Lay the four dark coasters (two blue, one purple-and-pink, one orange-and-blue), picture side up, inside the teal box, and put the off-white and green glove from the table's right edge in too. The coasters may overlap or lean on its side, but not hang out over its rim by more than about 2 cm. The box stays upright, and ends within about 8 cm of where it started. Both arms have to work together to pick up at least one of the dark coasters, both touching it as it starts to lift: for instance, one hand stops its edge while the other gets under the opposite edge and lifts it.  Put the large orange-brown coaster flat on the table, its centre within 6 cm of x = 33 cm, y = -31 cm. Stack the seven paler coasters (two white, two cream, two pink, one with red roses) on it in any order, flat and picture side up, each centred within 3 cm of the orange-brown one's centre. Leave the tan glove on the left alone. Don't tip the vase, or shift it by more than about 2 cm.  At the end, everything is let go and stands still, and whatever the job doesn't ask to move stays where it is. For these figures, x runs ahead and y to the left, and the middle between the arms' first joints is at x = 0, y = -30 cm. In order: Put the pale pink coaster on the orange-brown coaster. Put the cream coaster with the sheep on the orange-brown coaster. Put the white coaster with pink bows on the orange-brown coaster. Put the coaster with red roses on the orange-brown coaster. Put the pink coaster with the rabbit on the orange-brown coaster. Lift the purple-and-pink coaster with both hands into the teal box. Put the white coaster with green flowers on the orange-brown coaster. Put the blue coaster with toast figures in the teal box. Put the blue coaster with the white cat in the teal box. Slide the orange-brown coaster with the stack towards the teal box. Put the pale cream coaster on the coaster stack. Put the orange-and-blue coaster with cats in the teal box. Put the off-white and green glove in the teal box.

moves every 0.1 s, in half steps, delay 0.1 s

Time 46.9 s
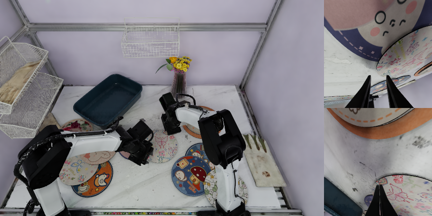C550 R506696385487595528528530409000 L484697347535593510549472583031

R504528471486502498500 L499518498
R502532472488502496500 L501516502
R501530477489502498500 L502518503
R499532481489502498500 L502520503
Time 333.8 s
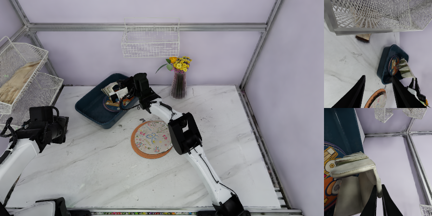C550 R439667433423520561487402515009 L392665370484573567517435574055

R475524468493506480492
R485502479497508485492
R494510477491506480492
R503526476486508473492
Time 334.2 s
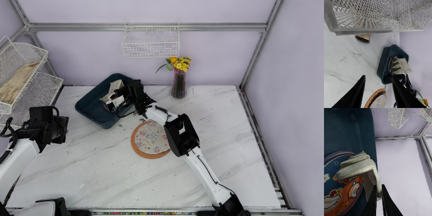C550 R435672429424528559480404520009 L392665370484573567517435574055

R508530480484508474492
R511538480483508473492
R514542485485508471492
R520540491485508471492
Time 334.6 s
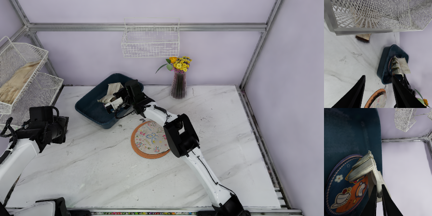C550 R436678425428541555470409528009 L392665370484573567517435574055

R515516497493508480492
R504496502500506490492
R499490506505504494492
R496482508508504497514
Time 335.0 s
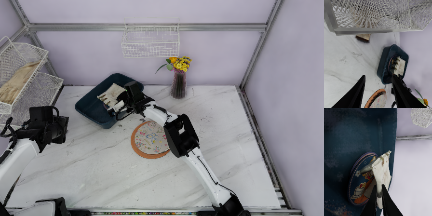C550 R439683423433551553462414535009 L392665370484573567517435574055

R494480509509504499505
R494482509508504501500
R493484507508504501495
R493486507507504500500
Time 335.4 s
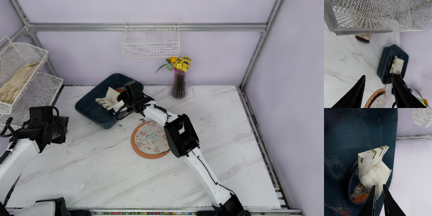C550 R439682424434551554462414534013 L392665370484573567517435574055

R492486506506502501500
R492490503
R498504497500500500514
R504512495499500498514
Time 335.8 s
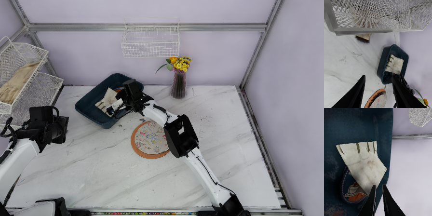C550 R438679425434549557463413532019 L392665370484573567517435574055

R509510491499500498511
R512504489
R514484488
R515470487
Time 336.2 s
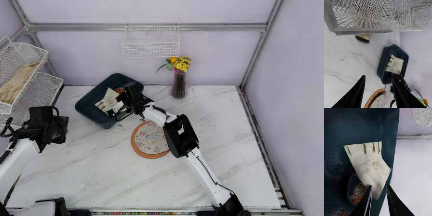C550 R438683424434549557462413532029 L392665370484573567517435574055

R515472490
R511472492
R511474495
R511474495
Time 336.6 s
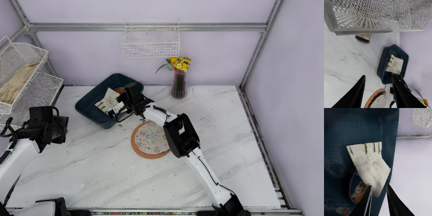C550 R439683423434549557462413532029 L392665370484573567517435574055

R511474495
R511474495
R509474496
R504474499
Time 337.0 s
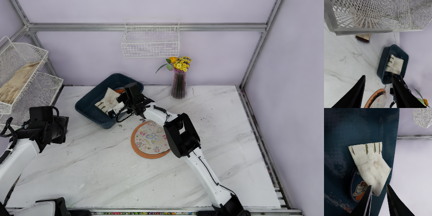C550 R440682422435551556461414533029 L392665370484573567517435574055

R500476500
R498484501
R498488501
R498494501
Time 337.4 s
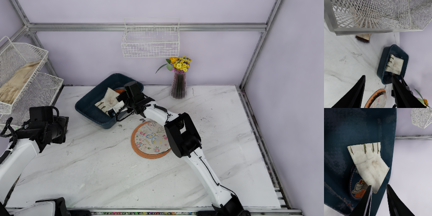C550 R440680422434550556461414532029 L392665370484573567517435574055

R498494501
R497494500
R498494501
R498496501
R498494501
R497496500
R498496501
R498496501
R498496501
R519472485
R540448467
R561436458501502502500
